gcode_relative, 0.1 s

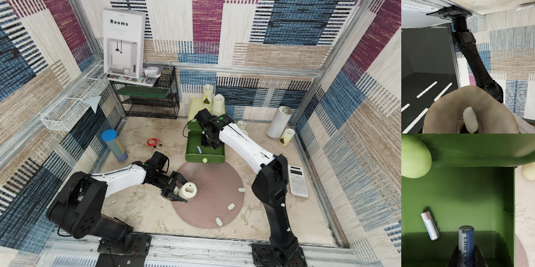R 415 -27 168, 43 -2 -90, -1 -100 2, 13. L 161 65 164, -33 -94 -7, 93 -34 13, 52. Camera -99 6 817, 66 3 -75, 7 -100 1

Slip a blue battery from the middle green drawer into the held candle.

T1 G91 G1 X-16.1 Y-0.4 Z15.0 A4.1 B3.3 C-1.0 S0.0
T2 G91 G1 X0.0 Y0.0 Z0.0 A0.0 B0.0 C0.0 S10.9
